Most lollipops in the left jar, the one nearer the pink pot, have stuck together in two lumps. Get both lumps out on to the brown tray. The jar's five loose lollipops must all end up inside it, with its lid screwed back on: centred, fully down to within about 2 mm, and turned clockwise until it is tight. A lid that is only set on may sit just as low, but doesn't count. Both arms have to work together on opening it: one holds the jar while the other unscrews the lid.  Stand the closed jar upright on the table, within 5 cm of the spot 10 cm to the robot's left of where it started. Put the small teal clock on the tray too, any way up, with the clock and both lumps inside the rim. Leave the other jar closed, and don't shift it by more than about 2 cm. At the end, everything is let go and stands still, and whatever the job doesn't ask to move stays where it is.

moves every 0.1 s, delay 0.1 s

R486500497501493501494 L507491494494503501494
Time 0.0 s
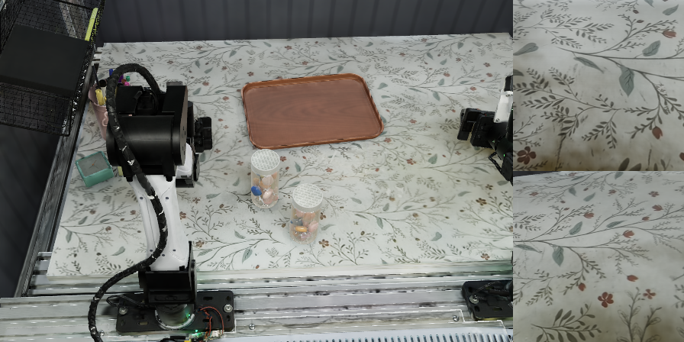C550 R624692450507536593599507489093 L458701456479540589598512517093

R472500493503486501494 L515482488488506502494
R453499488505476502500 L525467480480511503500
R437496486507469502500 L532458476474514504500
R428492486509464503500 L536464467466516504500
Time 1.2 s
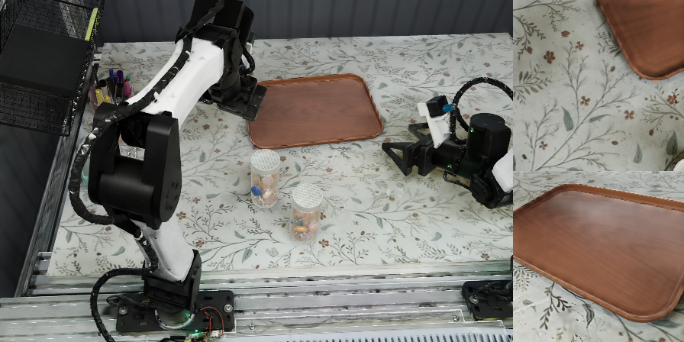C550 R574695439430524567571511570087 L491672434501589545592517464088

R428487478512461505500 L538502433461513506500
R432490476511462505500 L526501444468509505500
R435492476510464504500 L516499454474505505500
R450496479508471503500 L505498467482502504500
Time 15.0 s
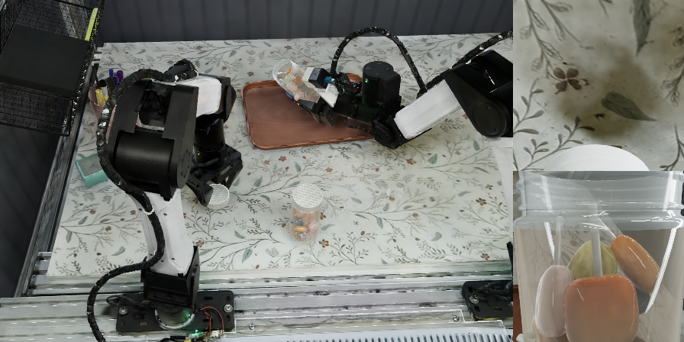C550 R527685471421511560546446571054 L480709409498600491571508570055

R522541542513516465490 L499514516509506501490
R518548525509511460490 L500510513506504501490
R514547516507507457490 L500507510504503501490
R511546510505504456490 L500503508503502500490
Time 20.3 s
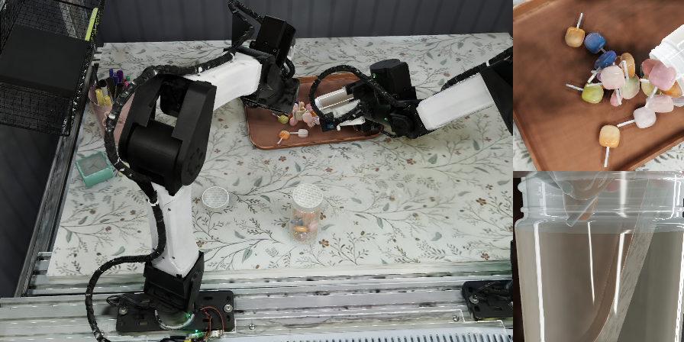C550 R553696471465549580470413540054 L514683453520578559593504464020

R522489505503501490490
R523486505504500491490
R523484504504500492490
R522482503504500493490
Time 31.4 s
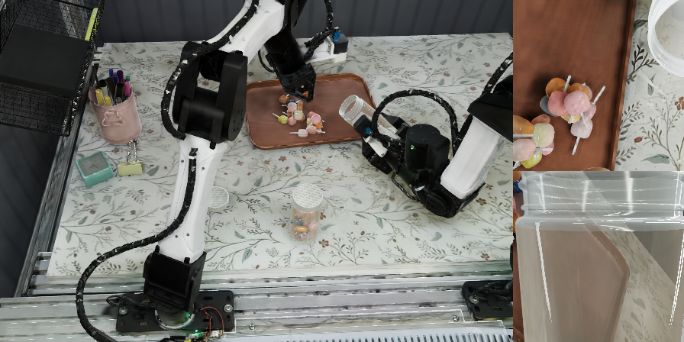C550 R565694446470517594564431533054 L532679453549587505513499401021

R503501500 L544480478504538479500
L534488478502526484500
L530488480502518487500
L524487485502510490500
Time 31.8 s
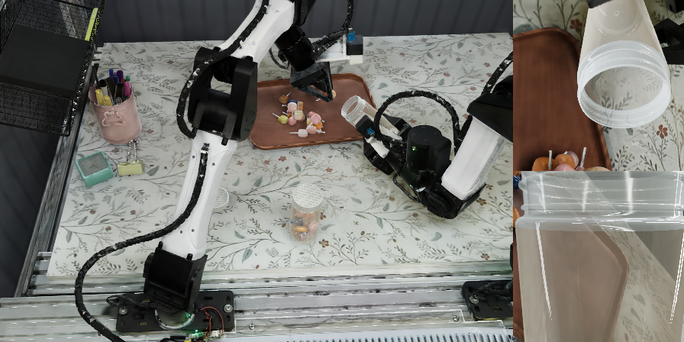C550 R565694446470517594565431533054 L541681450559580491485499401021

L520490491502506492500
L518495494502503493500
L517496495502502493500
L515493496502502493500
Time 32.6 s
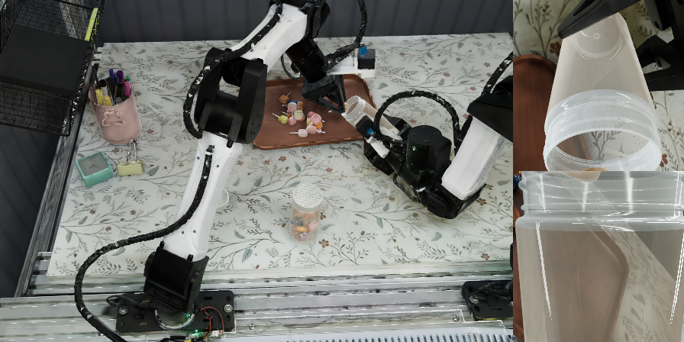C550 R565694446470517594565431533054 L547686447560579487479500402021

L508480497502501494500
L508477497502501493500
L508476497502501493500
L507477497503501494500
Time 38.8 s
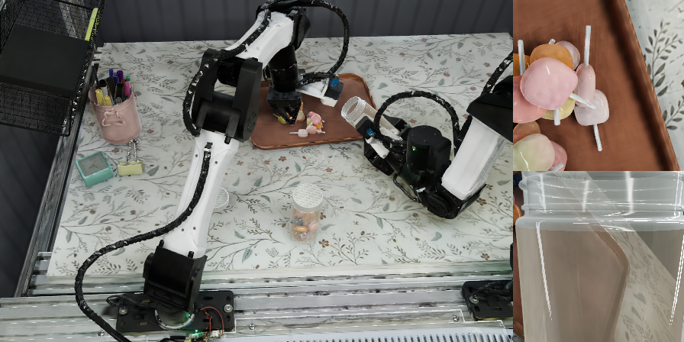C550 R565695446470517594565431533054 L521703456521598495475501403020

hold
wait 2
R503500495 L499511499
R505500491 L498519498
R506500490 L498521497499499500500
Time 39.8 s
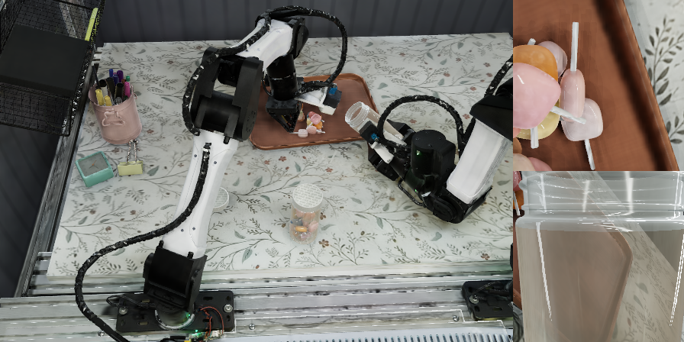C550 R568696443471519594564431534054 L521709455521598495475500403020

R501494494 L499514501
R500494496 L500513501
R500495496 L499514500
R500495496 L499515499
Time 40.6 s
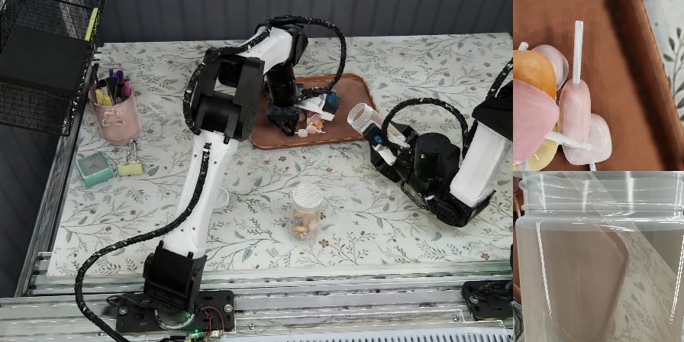C550 R568695442470517594565432533054 L521713456522597496474502403020

L498509499
L498509498
L498509498
L498509498
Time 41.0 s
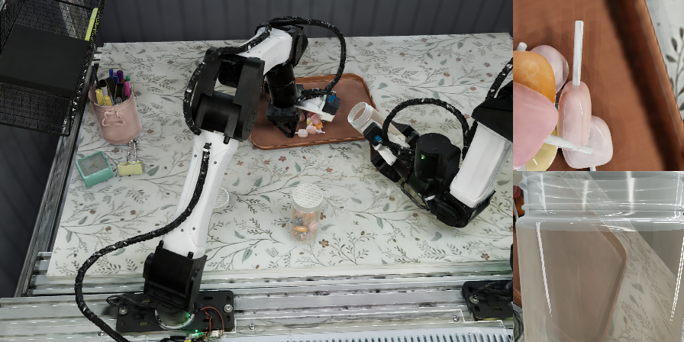C550 R568694441470517594565432533054 L521714456522597496474502403020

L498507498
L498507498
L498507498
L498506498
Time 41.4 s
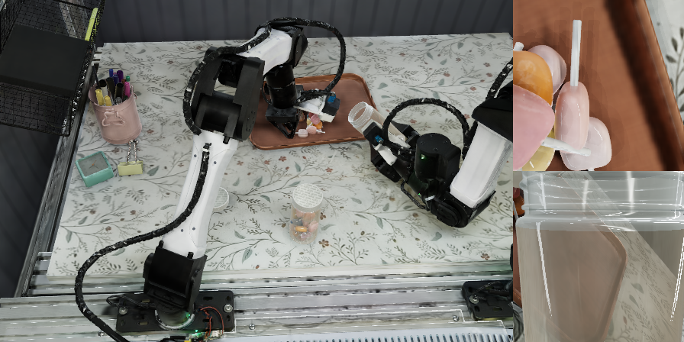C550 R568694441470517594566432533053 L521714456522597496475502403020

L498506498
L498506498
L498506498
L498505498499500501495
L498505498499500501495
L498504497498500502495
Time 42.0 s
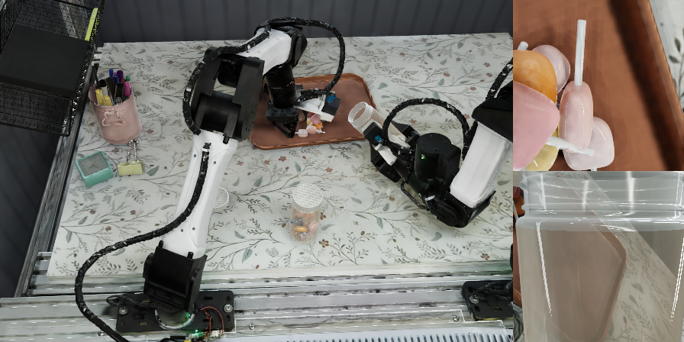C550 R568694441470517594566432533053 L521714456523597497475503403015

L498504497498500502495
L498504497498500502495
L498504497498500502495
L498504496498500502495
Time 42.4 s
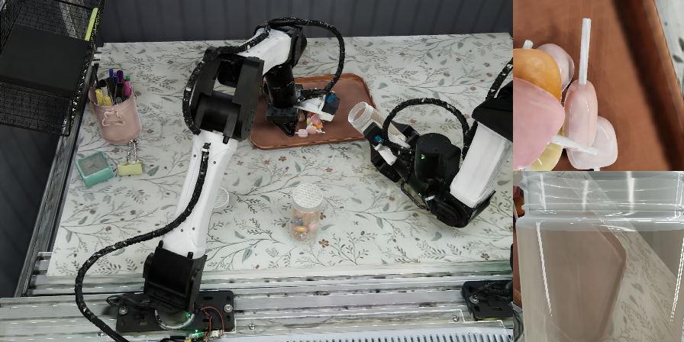C550 R568694441470517594566432533053 L521714456523597497476503403008

L498504496498500502495
L499503496
L499503496
L499503496
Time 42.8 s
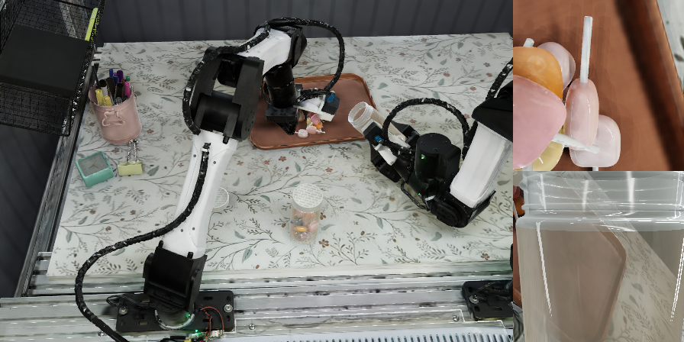C550 R568694441470517594566432533053 L521714456523597497476503403001

L499503496
L499503497
L500503498
L500503498
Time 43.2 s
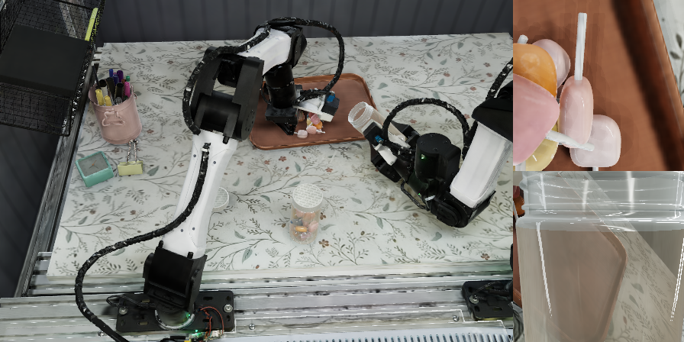C550 R568694441470517594566432533053 L521714456522597497476502403001

L500503498
L500503499
L500503499
L499503499
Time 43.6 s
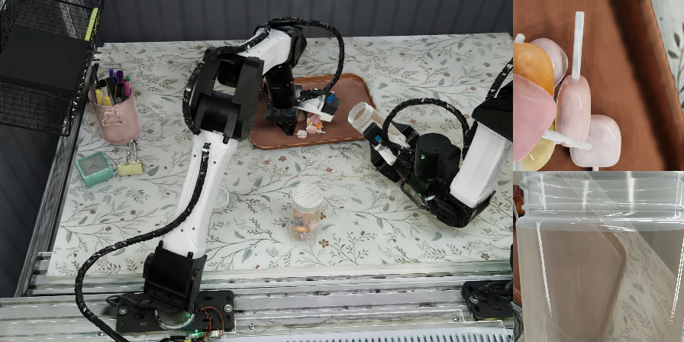C550 R568694441470517594565432533053 L521714456522598496476502403001

L499503500
L495500500
L492497500
L489495499
L485493499
L486478499
L487464500
L496443500501500498500
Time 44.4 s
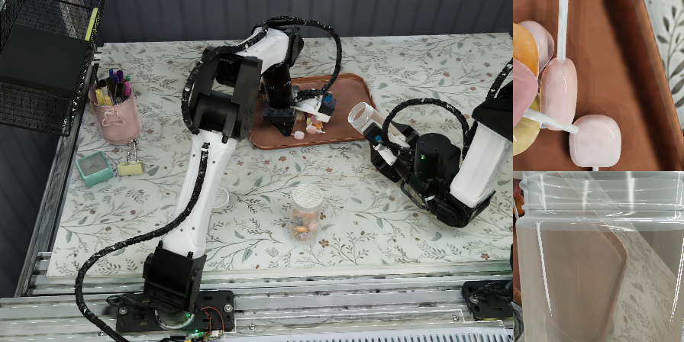C550 R568695441470517594565432533053 L518713454520598493476498403001

L508427503504501494500
L523423495503501489500
L533428484500501486500
L544441474497500483500
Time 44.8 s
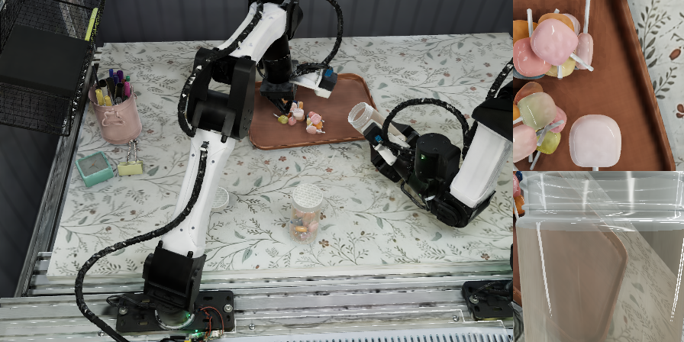C550 R568695441470517594565432533053 L518695456521598496477501403001

L554450468495500481500
L554462466495500482500
L551466469496499483500
L541474477498499486500
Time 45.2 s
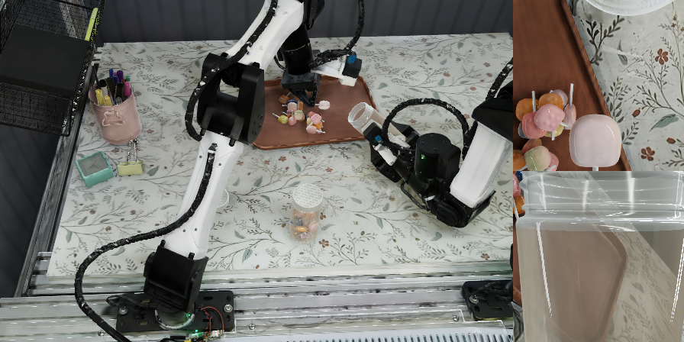C550 R568695441470517594565432533053 L532687448531595491476498403001

L535473488503498486500
L530473497507498487500
L528474502509498487500
L528473505511499487500
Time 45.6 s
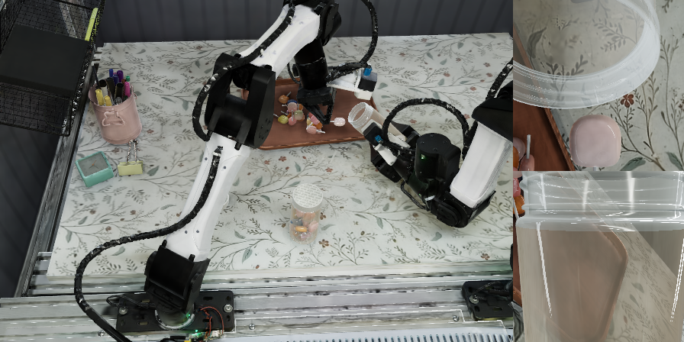C550 R568695441470517594565432533053 L538691441532593483478490403001

L528473505511500487500
L527472506511500487500
L526471507511500487500
L523470507510500487500
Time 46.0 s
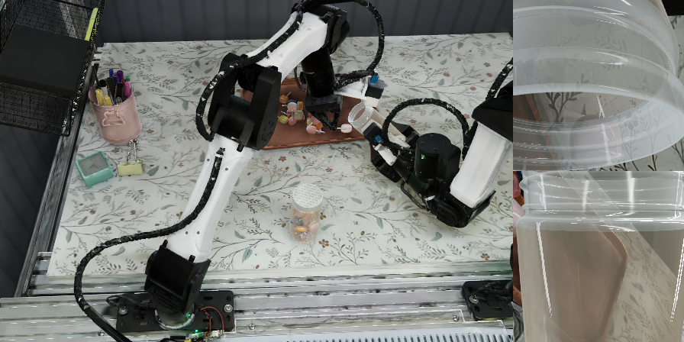C550 R568695441470517594565432533053 L542695440532593484478490403001

L521468507510500487500
L518465507510501488500
L517464506510501488500
L516463506510501488500
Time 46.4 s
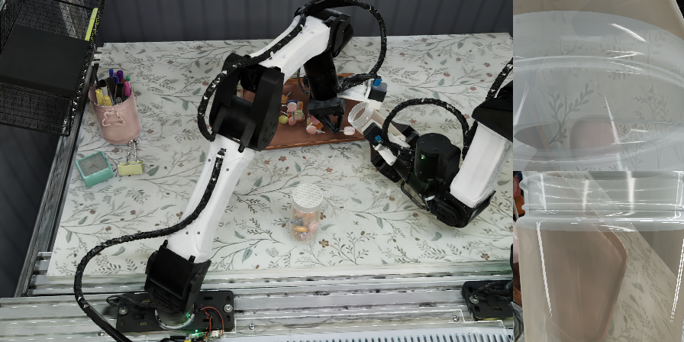C550 R568695441470517594565432533053 L543696441533593484479491403001

L516463506509501488500
L515463506509501488500
L514464505509501489500
R500502500 L513469504507501490500
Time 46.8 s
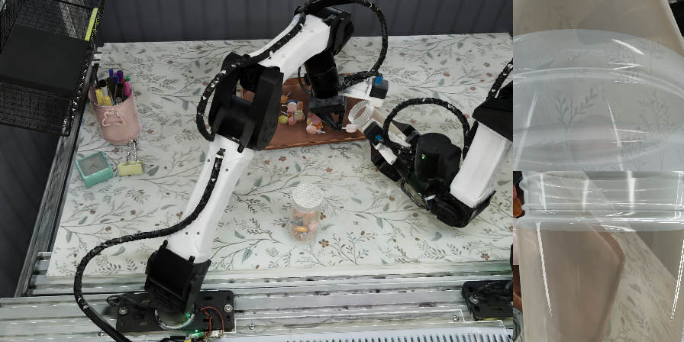C550 R569693442471515594566432531053 L544694441535593487479494402001

R500508499497499497490 L511476502505501492500
R500514498495498496490 L510483501503501493500
R499518498494498494490 L510488501502501494500
R499519498494498494490 L509489501502501494500
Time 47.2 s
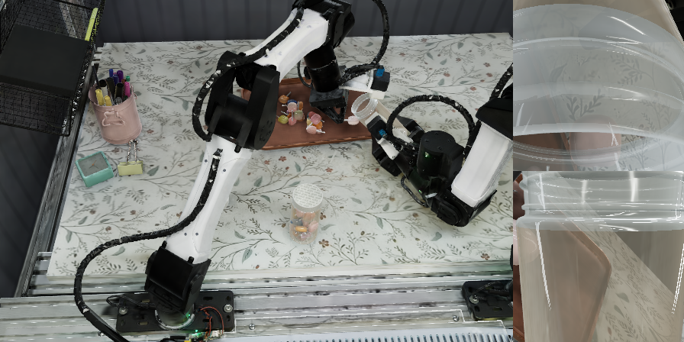C550 R569690442472510595570434528053 L545690442537592491479499402001

R498517498495498495490 L509490500501501495500
R498517497495498495490 L508490500501501495500
R498517497495498495490 L508490499501501495500
R498517497495498494490 L507490499501501495500
R498518497494497494490 L507491499501501495500
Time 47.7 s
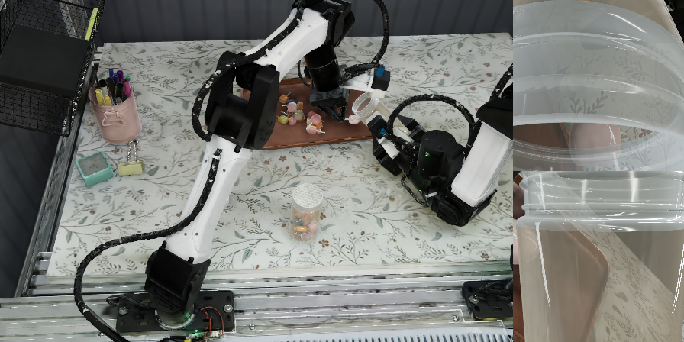C550 R569689442472510596570434527053 L545690443538592491479500402001

R498520496494497493490 L506494499500501496500
R497521496493497493490 L506495498499501497500
R496523495493497493490 L505497497499501497500
R496523495493497492490 L505497497
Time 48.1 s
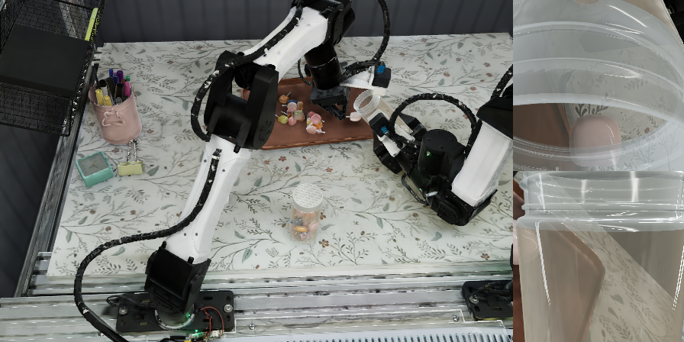C550 R570688443473508596571435526053 L546688443539592493479501402001

R496523495493496492490 L504497497
R496523495493496492490 L504498497
R496523495493496492490 L504498497
R496523495493496492490 L498499499
R495523495493496492490 L491499500
R495523495493496492490 L483501502
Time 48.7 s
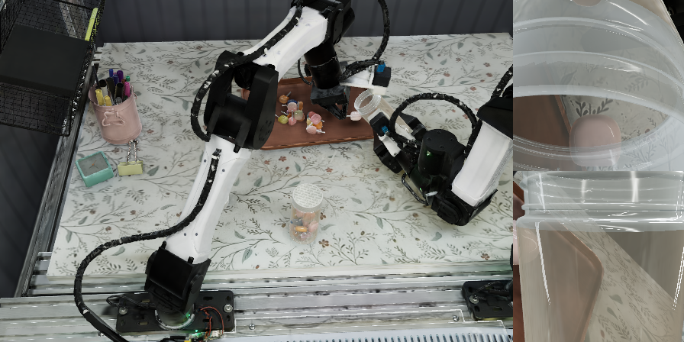C550 R570688443473508596572435525053 L546688443540591492479501402001

R496524494492496492490 L475504504
R496524494492496492490 L470506507
R496522494493496492490 L467510511
R496517495495496493490 L472505512501500504500
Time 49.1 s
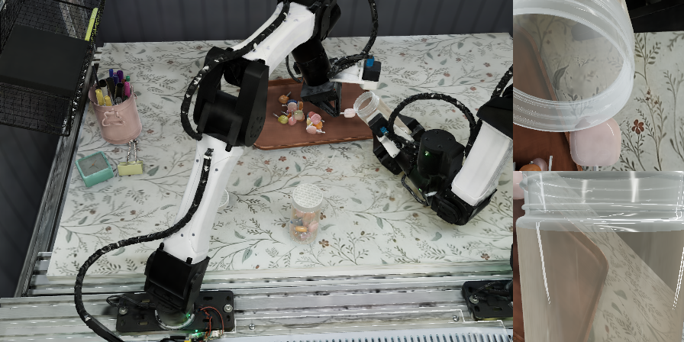C550 R570691443473512595570434528053 L542685442546588490478501403001

R496509496498497496490 L476501511501500507500
R500483504506502506490 L478508504498498514500
R501470509510504510490 L479517500494497518500
R501470509510505510490 L480530496491496521500
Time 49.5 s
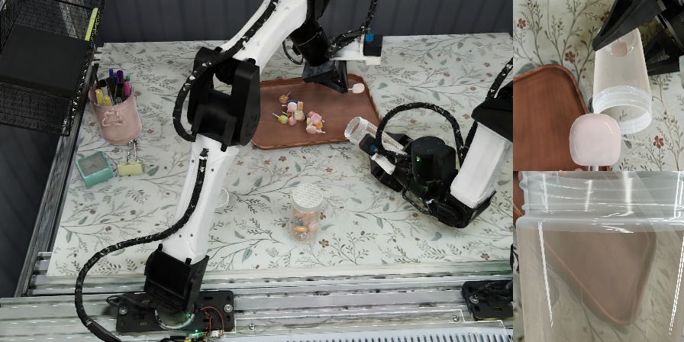C550 R568701439469528591558430541053 L546670445558581497475515404001

R501471509510504510490 L481542496489495523500
R501474508509504509490 L478558498486494525500
R500478506507503508490 L473567502485493525500
R501483505505502506490 L468568506487493525500
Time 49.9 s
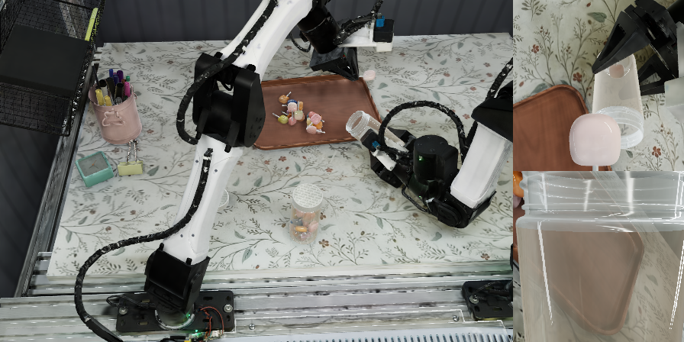C550 R568697441469521593562431536053 L549663442560580497474516405001

R500488504503501504490 L468564507488493524500
R500492503502501502490 L468564507489494524500
R499496502 L468562508489494524500
L470560508491494523500
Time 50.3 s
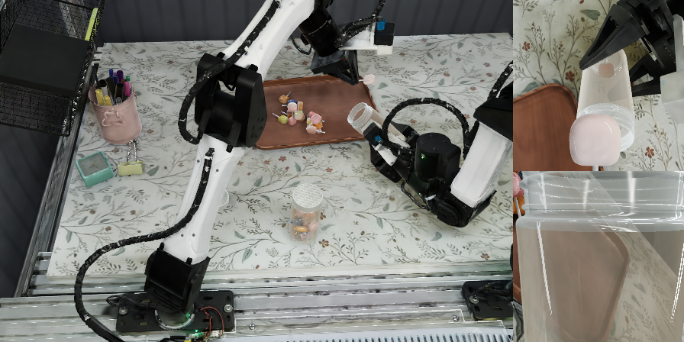C550 R568694441470517594565432533053 L549666441558581494474511404001

L472551510494495521500
R501502499 L476535510499496517500
R500502499 L482518510503498513500
R500502499 L488508508504499509500
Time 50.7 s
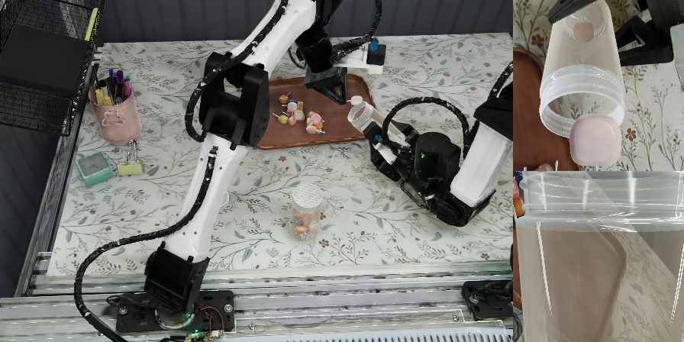C550 R568694442470517594565432533053 L544677442549587488476500403001

R501503499 L491505507504499507500
R501503499 L494503506504500505500
R500503499 L497501505503500503500
R500502499 L499499503
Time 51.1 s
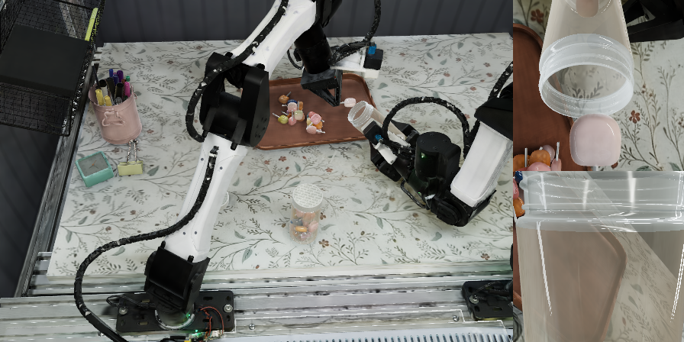C550 R568694442470517594565432533053 L541679443543590490477500403001

R500502499 L501499502
hold
hold
hold
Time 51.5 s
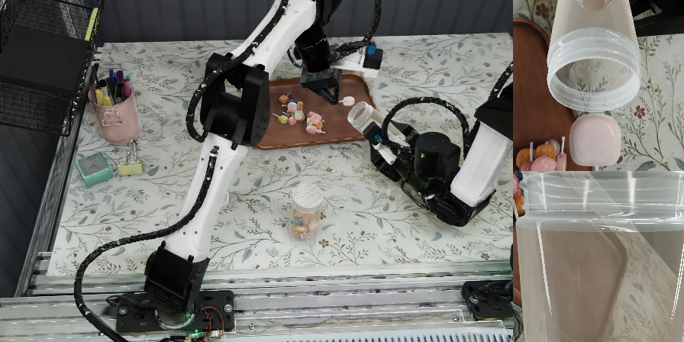C550 R568694441470517594565432533053 L541679444542590492477501403001

L504503498
L507505498
L511510497
L513512497
L512510496
L513506497
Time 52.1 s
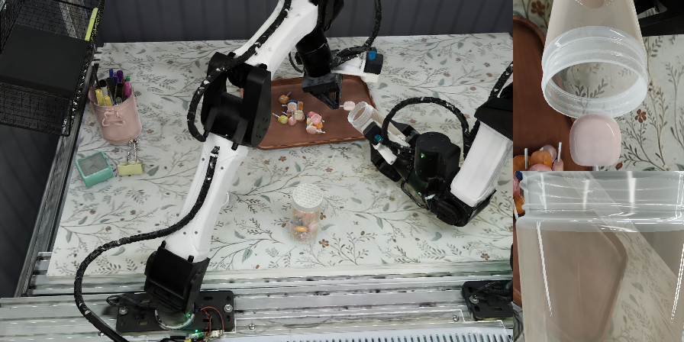C550 R568694441470517594565432533053 L542682443541591490478500403001

L512503498503500498500
L511502499503500498500
L511501498502500498500
L511496499503500497500
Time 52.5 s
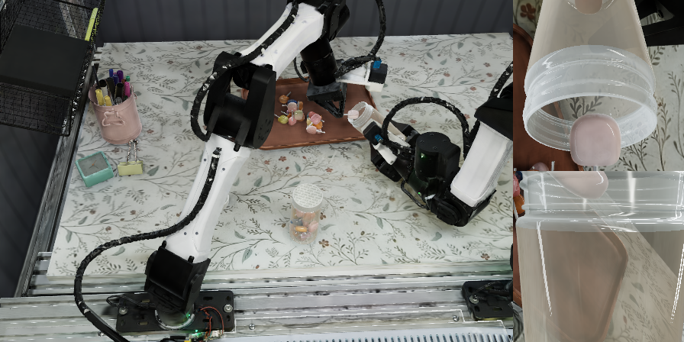C550 R568694441470517594565432533053 L545687443541591489477499403001

L510496498503500498500
L509498497
L508497497
L506496497
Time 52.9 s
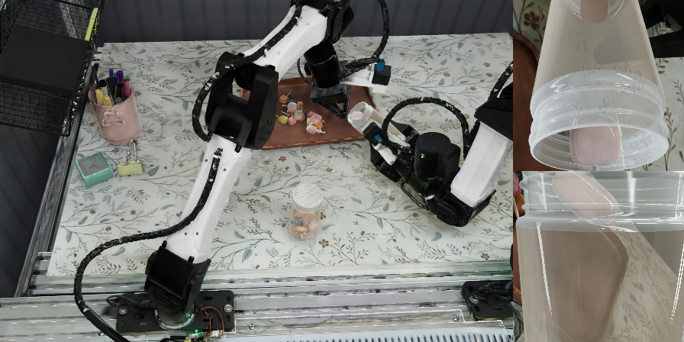C550 R568694441470518594565432533053 L547688443541591490477500403001

L504494498
L503494498
L503493498
L503493498
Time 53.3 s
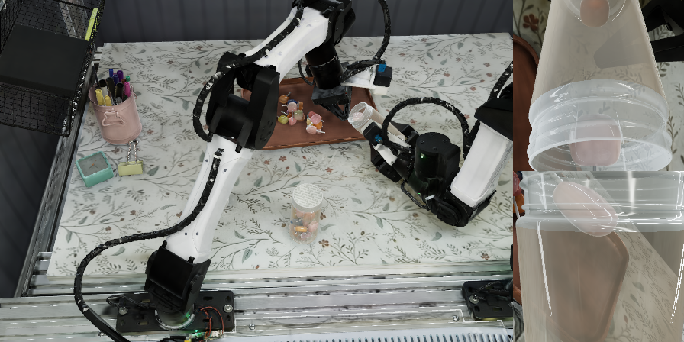C550 R568695441470518594565432534053 L547689443541591490478500403001

L503492498
L502491498
R499498501 L502491498
R499498501 L501492499
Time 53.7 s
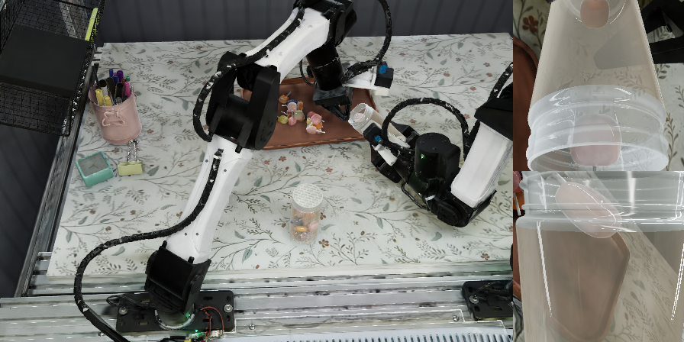C550 R568695441470518594565432534053 L548688442541591491477500403001

R499498501 L500495500
R499498501
R499498501
R499498501
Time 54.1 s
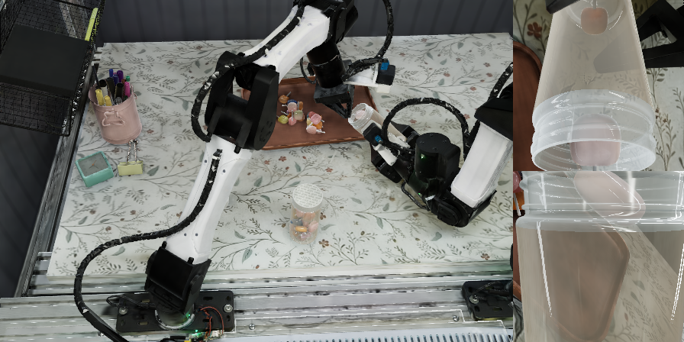C550 R568695441470518594565432534053 L548686442542590492477502403001

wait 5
L500501500500500500512
L500502500500500500512
L500501500500500500509
hold
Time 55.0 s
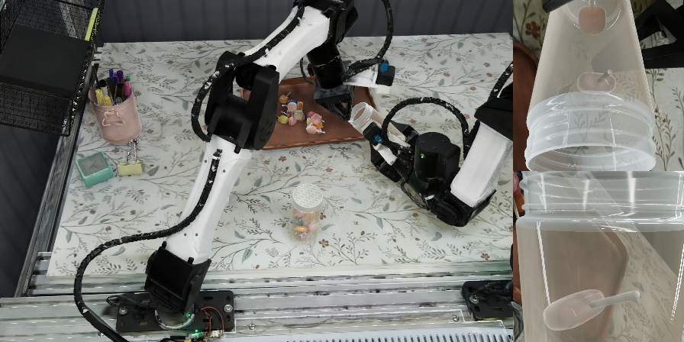C550 R568694441470518594565432533053 L548687442542590492477501403012

L491489503500499499500
L482480505500497499500
L475476509498488500507
L469473514498478499507
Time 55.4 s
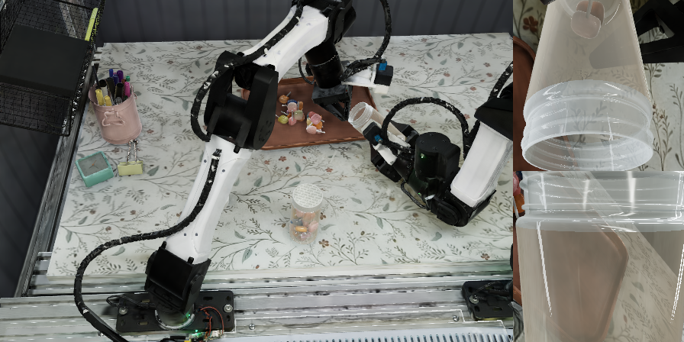C550 R568694441470518594565432533053 L546686442542591491479500402013

L471482516496465500500
L476494517494455500500
L481506521492447501500
L483513526493443501500
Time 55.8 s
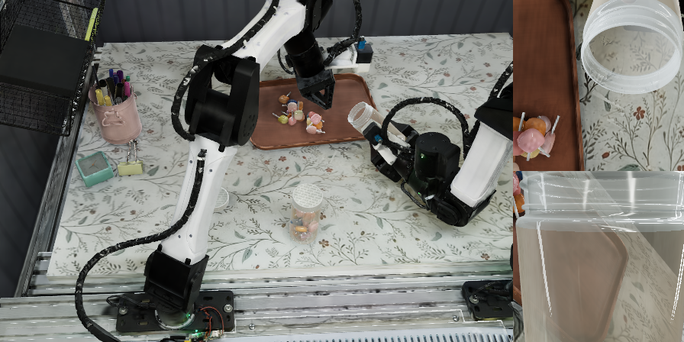C550 R568694441470518594565432533053 L537681445542591500512495401018

L482514531494440501500
L481511533495439501500
L480507534496438501500
L479507533496437501500
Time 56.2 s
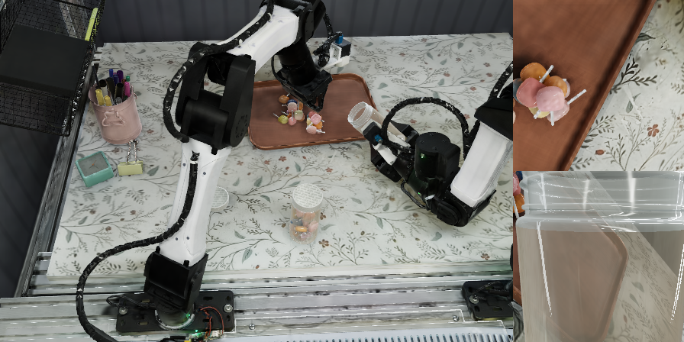C550 R568694441470518594565432533053 L533687451535593513562487423018

L477509531495437502500
L475510530495437502500
L474513529494437502500
L474516530493437503500
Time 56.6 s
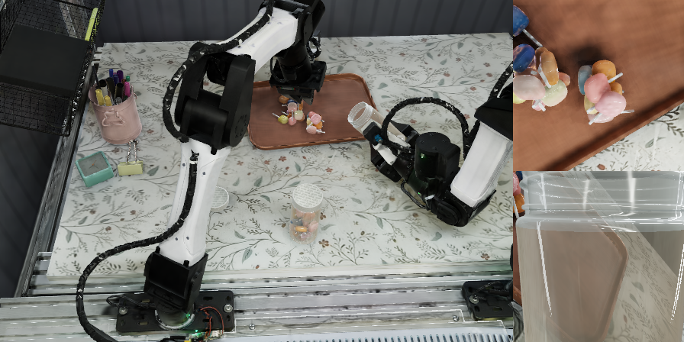C550 R568694441470518594565432533053 L528688458522595524594485470018

L473522529492437503500
L471528525490437504500
L471534518489443505500
L473537514490450505500
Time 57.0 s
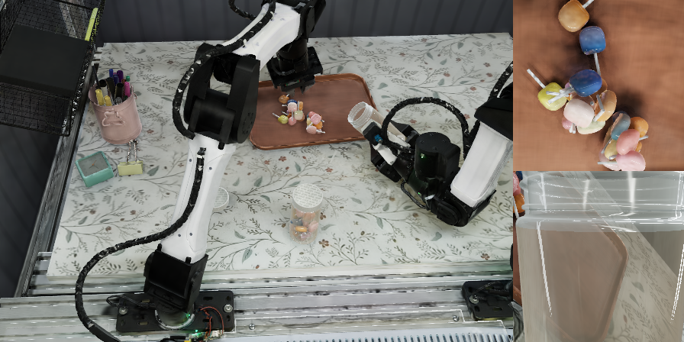C550 R568694441470518594565432533053 L523691467508596526595484528018

L477537507492464506500
L481536503494476506500
L485526503496486505500
L488520503498492505500
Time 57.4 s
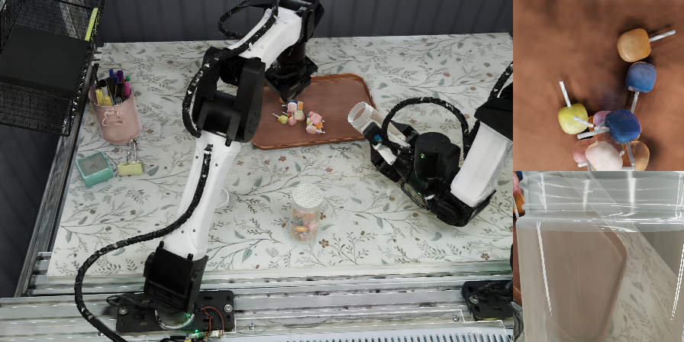C550 R568694441470518594565432533053 L519697469499598521580488559018

L488519503498495505500
L488519503498496506500
L489519502498497505500
L489518503498498505500
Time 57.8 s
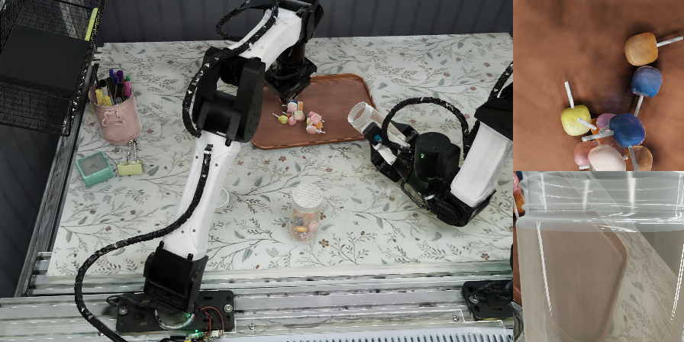C550 R568694441470518594565432533053 L518698469499598521578488561018

L491517502498498505500
L493513501498499504500
L497506500
hold
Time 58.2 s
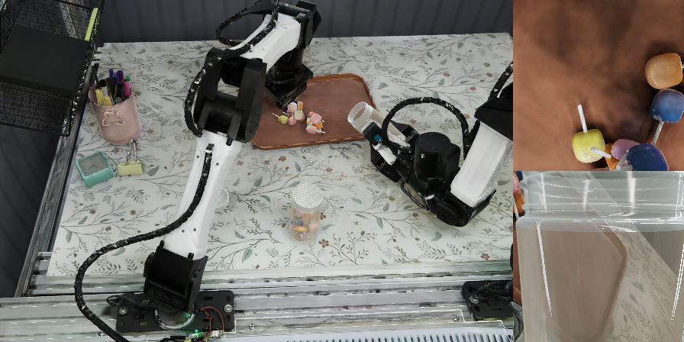C550 R568694441470518594565432533053 L516703470494598519577493563018

L500497500
L501497500
L501497500
L501497500
L501497500
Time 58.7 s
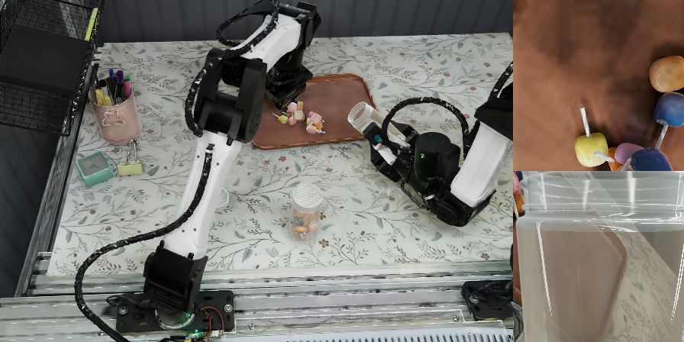C550 R568694441470518594565432533053 L515703470493598519577493563018

L501497500
L501497500
L501498500
L501498500
hold
